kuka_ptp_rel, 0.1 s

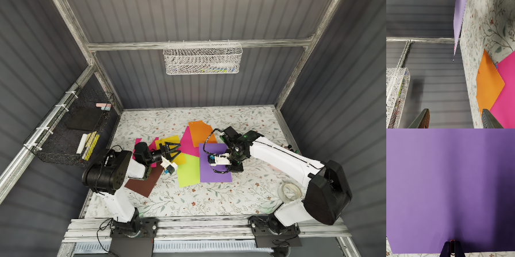R joints 33 88 66 -62 -5 -53, 228 -129 118, 2 14 -99, 100 -5 2, 6. L joints -7 106 27 69 59 95, 335 117 125, 39 -92 -9, -8 6 -99, 54. Camera -79 23 821, 62 2 -79, -1 -100 -3

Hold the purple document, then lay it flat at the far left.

R: PTP_REL {A1 0.00, A2 0.06, A3 0.00, A4 -0.05, A5 0.05, A6 -0.02}
R: GRIP(1.6)
L: PTP_REL {A1 -1.75, A2 2.20, A3 0.92, A4 2.51, A5 1.92, A6 -0.85}
L: GRIP(57.2)
